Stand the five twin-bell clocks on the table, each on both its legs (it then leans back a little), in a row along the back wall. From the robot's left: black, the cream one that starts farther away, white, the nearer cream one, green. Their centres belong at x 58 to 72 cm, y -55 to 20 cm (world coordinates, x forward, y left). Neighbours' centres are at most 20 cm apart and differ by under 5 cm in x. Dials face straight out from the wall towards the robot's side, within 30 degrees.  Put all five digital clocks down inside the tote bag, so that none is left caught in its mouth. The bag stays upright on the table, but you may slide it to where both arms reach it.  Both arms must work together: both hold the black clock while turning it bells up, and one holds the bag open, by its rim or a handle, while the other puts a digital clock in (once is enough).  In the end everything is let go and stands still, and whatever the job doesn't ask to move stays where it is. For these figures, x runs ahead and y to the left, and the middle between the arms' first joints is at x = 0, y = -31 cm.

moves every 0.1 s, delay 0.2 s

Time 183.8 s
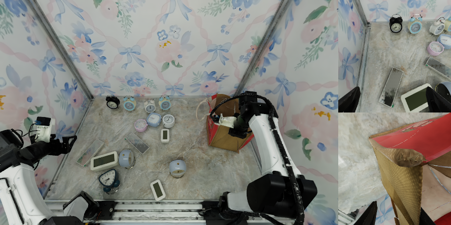C551 R580649344515595528535468588049 L386637327506561579600500492092

R501494498 L515509500494498491500
R501490497 L523514500489497487500
R501478496501501499500 L530519497484496483500
R501466495502501499500 L533523494481494481500
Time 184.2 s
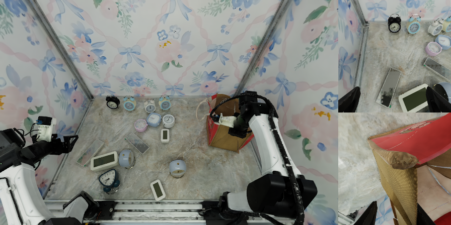C551 R580648344515595529536468588049 L388637328509562578600496492092

R501459493502501499500 L533524490478492481500
R500458489501502500500 L533524487477490482500
R501469485500505502500 L532525483475489484500
R501479484499509504500 L531525480474488486500
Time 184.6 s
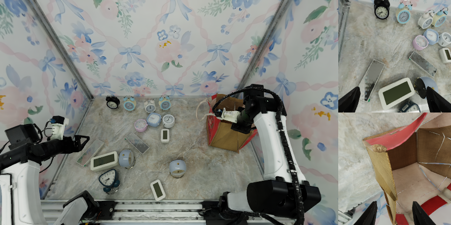C551 R580636345516592536536461585049 L400643327520571567597478494092

R501494483500514507500 L530527476472487489500
R500498483503518508500 L528528473471486491500
R501499483506521510500 L525530469470485495500
R501499484508522511500 L522532465469484497500
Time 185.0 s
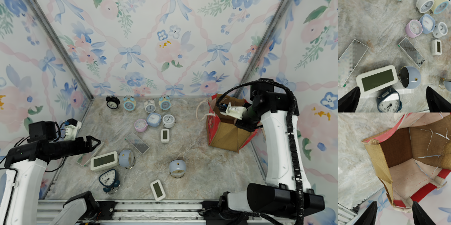C551 R581629342516591538545459580049 L412649323528582551593465505092

R501499492507516508500 L512526472476486499500
R500501495507516508500 L509527469477485503500
R501502496508517509500 L509528466476485505500
R501503497507514507500 L508524470480489505500
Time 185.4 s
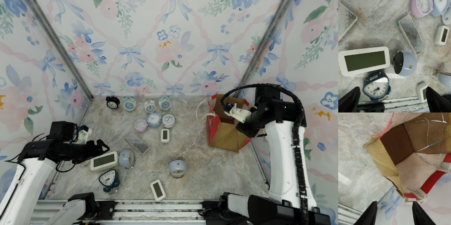C551 R581628337516590541562459567049 L420655316528590533591464522092

R502500496508516508500 L503524467480487509500
R501499496510517509500 L500526464480486512500
R501500498508514507500 L499523468483489511500
R501501496508515508500 L495526466483487513500
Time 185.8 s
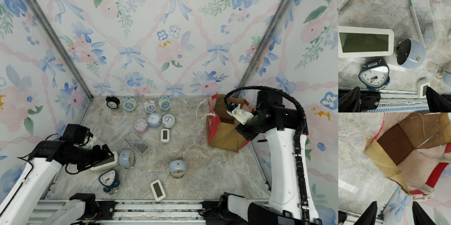C551 R581629334515588544575460554049 L425661308523595519590472534092

R501501497510517509500 L492529466485486516500
R502502498507514508500 L492524471487489514500
R502501498508515509500 L489525477490490513500
R502500499509515509500 L487525484494490512500
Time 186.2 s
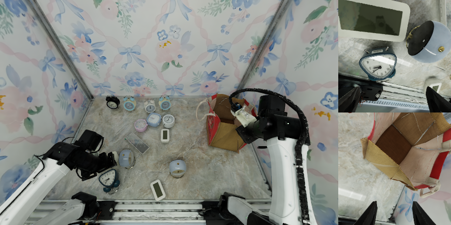C551 R581629331516586548585463538049 L428669300513599506589486542092

R501502499508513508500 L489525486495493511500
R501502497509515509500 L491521491497495509500
R502501498511517510500 L492517497499496507500
R502503496512519512500 L492513498499497506500
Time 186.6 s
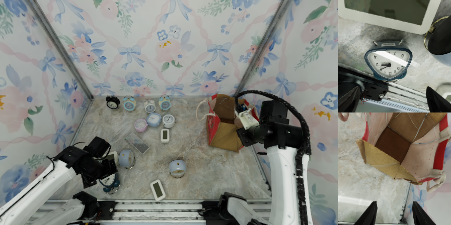C551 R582630329515584552592469524049 L427677295505600499587496549092

R502503496513520514500 L492508497499498505500
R502502498513520514500 L493504497499499505500
R502502499512518513500 L493503496499499505500
R502501502510515511500 L492503495498499505500
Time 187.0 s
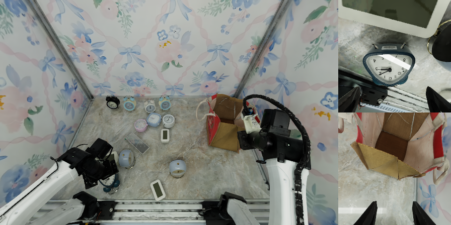C551 R582632325516581557598478503049 L426679295504600500586496551092

R502501502510514510500 L492503494498499505500
R502502501511514510500 L493503495498500504500
R502501502508511507500 L495502496498500503500
R503499503507509506500 L497501496
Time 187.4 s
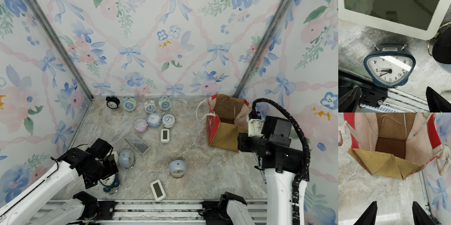C551 R581633323516578561599490487049 L426680295503600500586498551092

R503498505506507504500 L498501496
R503499505505505503500 L499500497
R503500504503503501500 L499500498
R503498505503502500500
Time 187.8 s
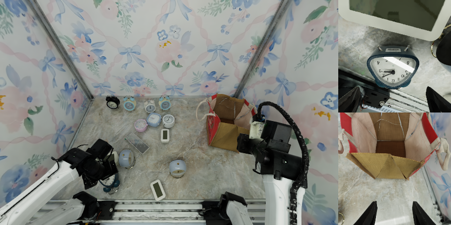C551 R581634322516575564597498478049 L425680295501600500586500551092

R503498505
R503498505
R503499505
R503499504
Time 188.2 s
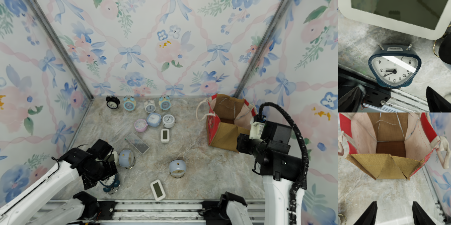C551 R581634323516575564597500476049 L425680294500600499586501551092

R503500503
R502500501
hold
hold
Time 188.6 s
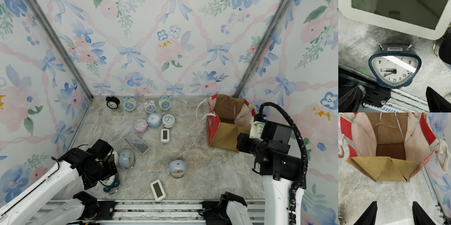C551 R582634324517574566597500476049 L425680294500600499586501551092

hold
L501501501
L501503501
L502507502
L502511502
L502515503
L501517505
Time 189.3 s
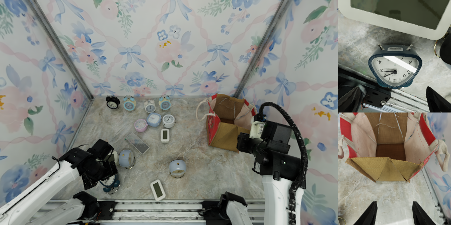C551 R582634324517573566597500475049 L425681294500600498586501551092

L501518507
L501518509503501499500
L499516511503500499500
L498514513503500498500
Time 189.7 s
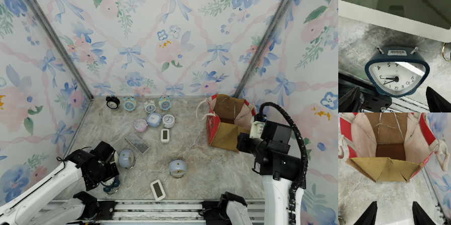C551 R582634324517573566597500475049 L424686294499600496586503551092

L498510513503500499500
L499508512503501499500
L499507511503502499500
L497508510503501499500
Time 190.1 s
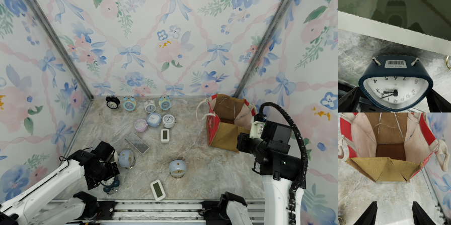C551 R582634324517573566597500475049 L423690296500600496586502552092

L497508509
L498507509
L498506509
L499505507
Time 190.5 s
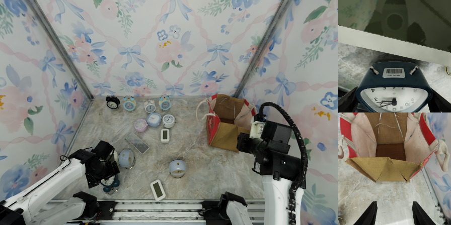C551 R582634324517573566597500475049 L423692298500600497586502551092

L499503505
L500503504
L500502503
L500502503
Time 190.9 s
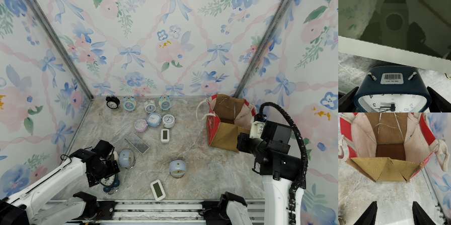C551 R582634324517573566597500475049 L422693299500600498586501551092

L499502502
L499502502
hold
hold
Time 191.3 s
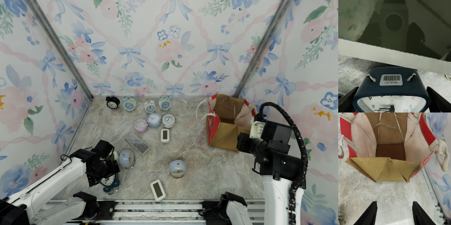C551 R582634324517573566597500475049 L422693299500600498586500551092

hold
hold
hold
hold
